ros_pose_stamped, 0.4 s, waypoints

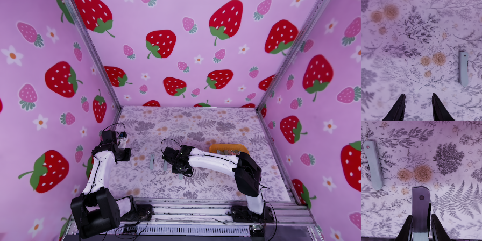R 201 54 87, 21 5 -98, -4 -100 -6, 23. L 261 368 126, 36 -1 -93, -1 -100 1, 34. Camera -104 52 895, 63 1 -78, 1 -100 0
right_pose: {position: {x: 0.2013, y: 0.0538, z: 0.0867}, orientation: {x: -0.994, y: 0.025, z: -0.105, w: 0.029}}
right_gripper: {position: 0.0232}
left_pose: {position: {x: 0.2610, y: 0.3677, z: 0.1261}, orientation: {x: 0.983, y: -0.003, z: 0.183, w: 0.005}}
left_gripper: {position: 0.0336}

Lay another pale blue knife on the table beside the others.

right_pose: {position: {x: 0.1808, y: 0.1092, z: 0.0639}, orientation: {x: -0.994, y: 0.012, z: -0.107, w: 0.015}}
right_gripper: {position: 0.0000}
left_pose: {position: {x: 0.2610, y: 0.3676, z: 0.1262}, orientation: {x: 0.983, y: -0.003, z: 0.184, w: 0.005}}
